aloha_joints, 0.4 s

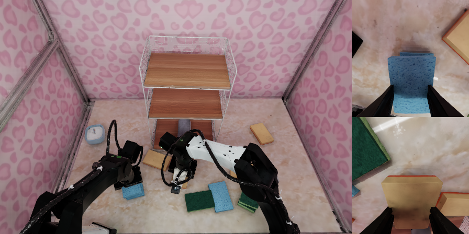R joints 51 126 100 -62 0 -112, 270 35 41, 2 2 -100, 29 96 3, 57. L joints -18 76 42 -45 -7 -35, 231 251 56, 19 7 -98, 31 -95 -1, 60. Camera -111 55 885, 64 0 -77, 0 -100 -1
[-0.319, 1.331, 0.725, -0.792, -0.124, -0.613, 0.63, 0.895, 2.203, 1.745, -1.074, 0.008, -1.953, 0.60]

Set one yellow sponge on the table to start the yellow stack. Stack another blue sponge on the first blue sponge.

[-0.334, 1.374, 0.716, -0.704, -0.119, -0.588, 0.20, 0.891, 2.212, 1.694, -1.023, 0.011, -1.992, 0.17]
